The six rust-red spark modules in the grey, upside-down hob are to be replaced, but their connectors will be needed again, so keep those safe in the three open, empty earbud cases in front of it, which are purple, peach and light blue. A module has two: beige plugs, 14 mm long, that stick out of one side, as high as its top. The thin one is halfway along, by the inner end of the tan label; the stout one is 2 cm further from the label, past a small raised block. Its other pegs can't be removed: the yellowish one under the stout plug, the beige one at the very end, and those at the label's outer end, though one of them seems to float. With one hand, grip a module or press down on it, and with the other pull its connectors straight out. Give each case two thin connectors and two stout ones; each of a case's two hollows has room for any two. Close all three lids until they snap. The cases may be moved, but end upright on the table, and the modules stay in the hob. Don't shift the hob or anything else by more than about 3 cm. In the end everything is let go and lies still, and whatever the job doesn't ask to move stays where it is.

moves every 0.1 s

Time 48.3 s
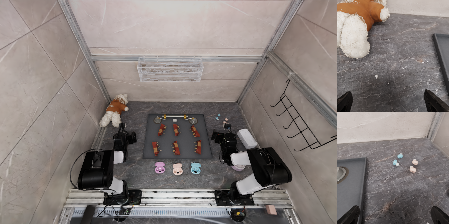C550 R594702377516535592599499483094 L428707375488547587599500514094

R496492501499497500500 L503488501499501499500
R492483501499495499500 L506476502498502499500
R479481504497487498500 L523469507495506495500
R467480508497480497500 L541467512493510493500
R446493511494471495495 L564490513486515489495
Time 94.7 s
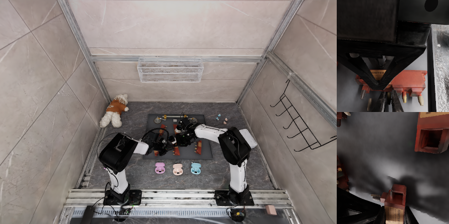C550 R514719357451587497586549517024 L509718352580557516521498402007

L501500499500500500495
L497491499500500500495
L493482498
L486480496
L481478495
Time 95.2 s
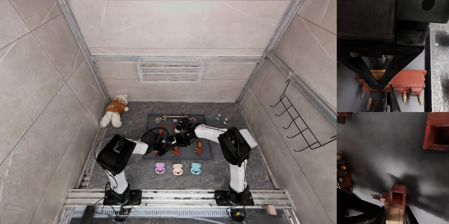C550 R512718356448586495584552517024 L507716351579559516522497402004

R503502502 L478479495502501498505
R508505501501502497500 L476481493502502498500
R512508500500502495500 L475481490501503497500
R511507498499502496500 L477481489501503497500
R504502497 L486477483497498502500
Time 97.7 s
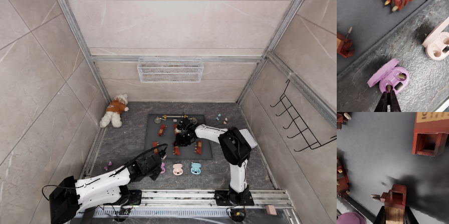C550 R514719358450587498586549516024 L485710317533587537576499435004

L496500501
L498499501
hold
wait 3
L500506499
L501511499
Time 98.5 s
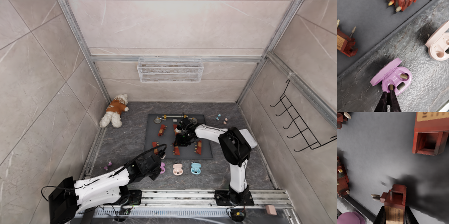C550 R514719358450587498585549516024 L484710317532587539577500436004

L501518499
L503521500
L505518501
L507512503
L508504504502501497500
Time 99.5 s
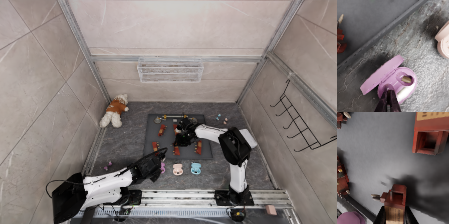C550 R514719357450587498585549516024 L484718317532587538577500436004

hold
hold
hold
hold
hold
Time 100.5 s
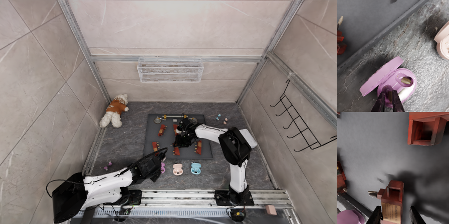C550 R515720356452588496586548515037 L484718317532587539576500435010

R498457513506500504500 L508459504503500496500
R503449512506501504500 L514457510503507494500
R510448510505501502500 L518463514503515493500
R534463503501507499500 L529479522503525492500
R553476499497511495500 L543486529504533489500
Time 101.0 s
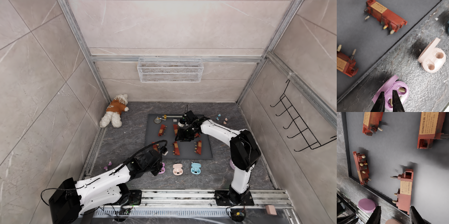C550 R519701359449586503585551514037 L490706324543582538569497428010

R571491497496516493500 L564487537506541482500
R580502497495519492500 L577483542509545476500
R576514497496519492500 L586478546512547471506
R569520499498518493500 L590475548515547468506
R553525500500514494500 L587479544515546468500
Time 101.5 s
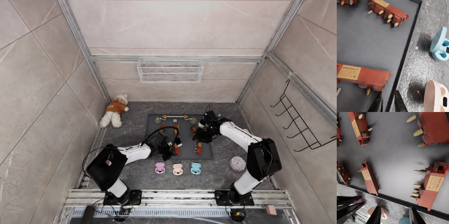C550 R548701357456590509589544489037 L515710342570571511527488404015

R542526503501512495500 L580484538514543469500
R525524507503507497500 L566489526511538473500
R515522509504505498500 L554493517509533476500
R507519509505502498500 L536494505506523483500
R503518509504501499500 L524496499503516488500
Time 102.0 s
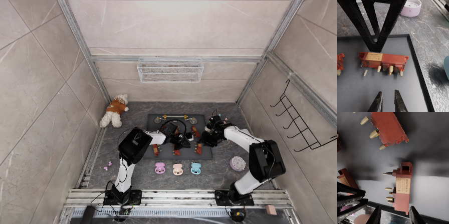C550 R556709356460591512589542481037 L537712353585552489489496401015

R503513508504501499500 L513494494501510492500
R503511507503501499500 L508493496500507494500
R503510506 L506493496500505495500
R503508505 L505494497499504496500
R503508504 L505495497499504496500
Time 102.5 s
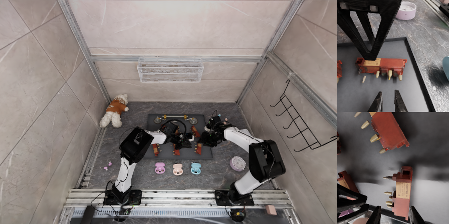C550 R556710357459590515589543482037 L538712353586549486484499401015

R503508504 L505495497499503496500
R503508503 L504497498499503497500
R503507502 L503498498
R502506500 L502499499
R501504499
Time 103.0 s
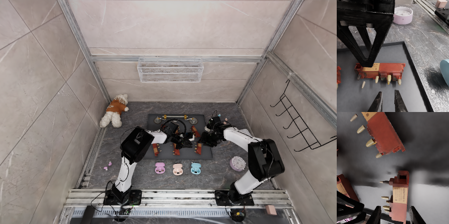C550 R557712358461591516589542482037 L540710353587545483481499402015

R500502499
hold
hold
hold
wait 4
R499505500 L504507499
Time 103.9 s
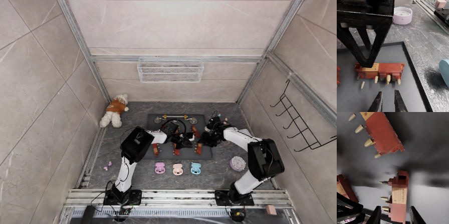C550 R557712358461591516589542482037 L540711352587545482481498402015

R499510501 L508512499
R497515502 L511515499
R495517503 L513513500
R494514504 L510505503501497500500
R494511505 L506499506502496499500
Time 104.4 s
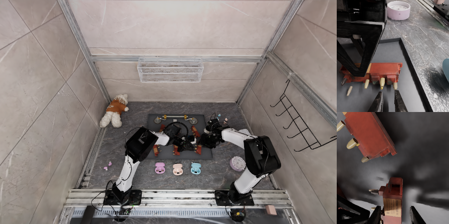C550 R557718358461591514589541481037 L543716350586546479478497402015

R495505505 L503497508502496499500
R495501504 L501497507502497500500
R496499502 L500499506501497500500
R496499501 L500499506501497501500
R496499500 L500499505501497500500
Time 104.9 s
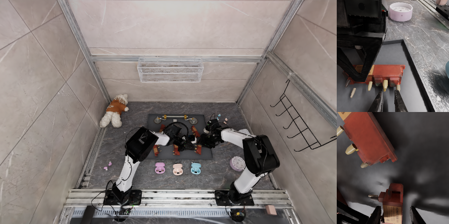C550 R556719359461591516589541481037 L543716351587546481480498402015

R496500500 L500499504
R498500500 L500499503
hold
hold
hold
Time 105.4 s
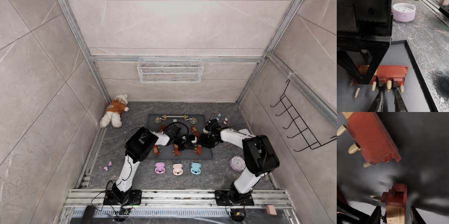C550 R556719359461591516589542481037 L544715352587545483482499402015

hold
hold
hold
hold
L499500498
L499500498
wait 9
R500500500499501500495 L505500500
R500500500499500500495 L510502499
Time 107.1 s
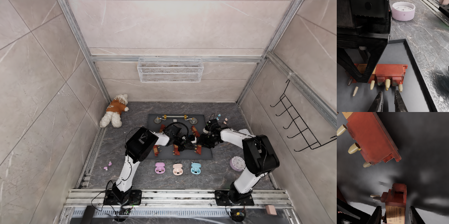C550 R556719359461591516589542481035 L544716351587546483482498402015

R500500500500500500490 L513504499
R500499500500500500490 L516506498
R500499500500500500490 L514507500
R500499500500500500490 L510507502
R500499500500500500490 L507508503
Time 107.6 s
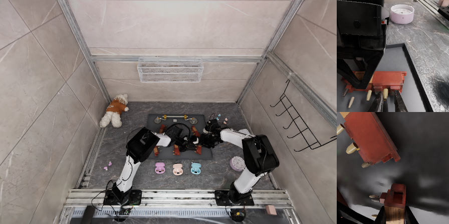C550 R556719359461591515589541481024 L546716350588545482481499402015

R500499500500500500495 L505507503
R500499500500500500495 L505507503
R500499500500500500495 L505507503
R500499500500500500505 L504507502
L503504500
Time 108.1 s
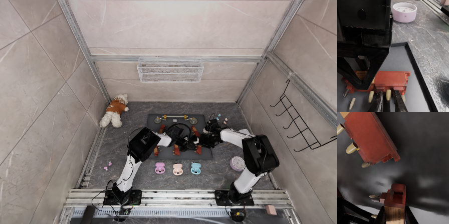C550 R556719359461591515589541481024 L547717351587545483482498402015

L502502500
hold
hold
hold
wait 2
L500500500500500500495
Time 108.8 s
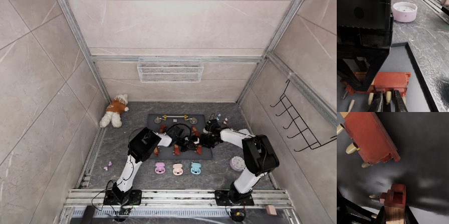C550 R556719359461591515589541481024 L548717351587546483482498402015

L500500500500500500495
L500500500500500500493
L500500500500500500494
R499499501 L500500500500500500495
L500500499500500500495
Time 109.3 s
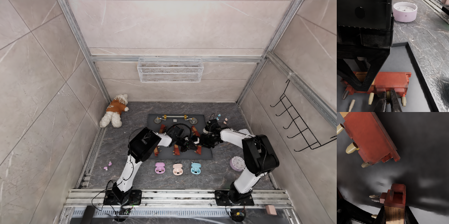C550 R556719359461591515589541481024 L548717351587546483482499402006

L497492500500500500495
L493483500500500500495
L486479502500500500505
L479475503
R500499502 L474474503
R502500502 L470474505
R505502501 L468475505
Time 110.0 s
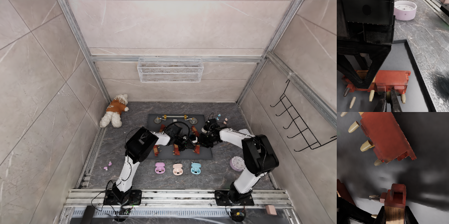C550 R553718359458589515588545482024 L544715351586548483483497402006

R508504500500501497500 L467475504
R504502499 L477471491502504504500
L486469475503507511500
R498501498 L496464455505509520500
R497501498 L504459443508510527500
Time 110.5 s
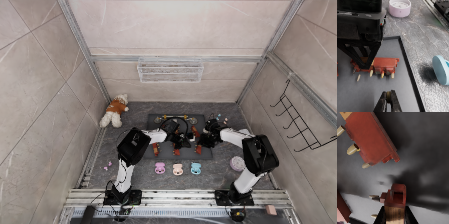C550 R556719359463592515590540481024 L538707348580557482480498402006

R497500499 L507466435509508534500
R497499500 L504476434509505539500
R497499500 L499503437508499541500
R498499500 L496524441507494542500
R498499501 L493535455505488534500
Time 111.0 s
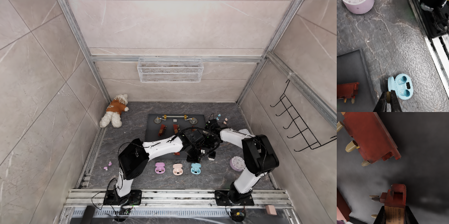C550 R555719359462591515589541481024 L548698323554583484469502405006

R499499501 L494539470503485525500
L489534489502485516500
L489525501501487509500
L490516505501491505500
L492510504500494503500
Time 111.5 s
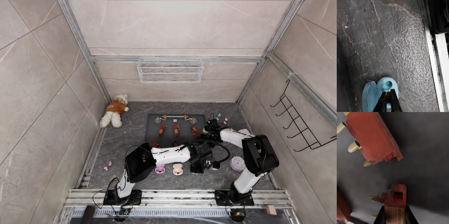C550 R555719359461591515589541481024 L549708314539592492480500402006

L493507503500496502500
L492506502500498502500
L491506502500498503500
L491506501500499503500
L493504500
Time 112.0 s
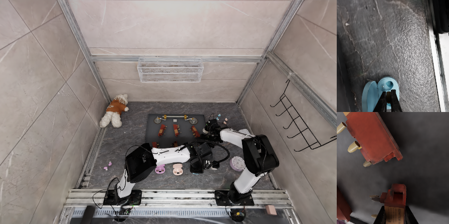C550 R555719359461591515589541481024 L548710314538592493481500402006

L494502500
L497500500
L497499500
L498499500
L498499500
